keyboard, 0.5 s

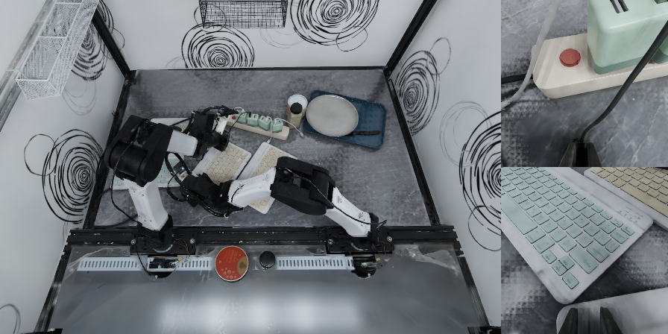R -224 835 364, -62 57 53, 65 1 76, 21. L -103 837 564, 38 69 61, 86 -1 -52, 8. Camera 854, -1 89 45, 100 1 0

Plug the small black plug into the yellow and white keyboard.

L> a1 f4 s2 x8
